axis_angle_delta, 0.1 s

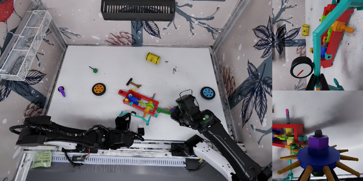R 158 -209 127, 37 21 -90, -38 -85 -35, 25. L 148 35 124, 86 -33 -39, -42 0 -91, 9. Camera -100 -22 908, 45 3 -89, 4 -100 -1

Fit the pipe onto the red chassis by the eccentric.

right position: 0.0 0.0 0.0; gripper: 0.0
left position: -0.9 -1.1 0.0; rotation: -0.09 -0.98 -0.19 5.8; gripper: 0.0
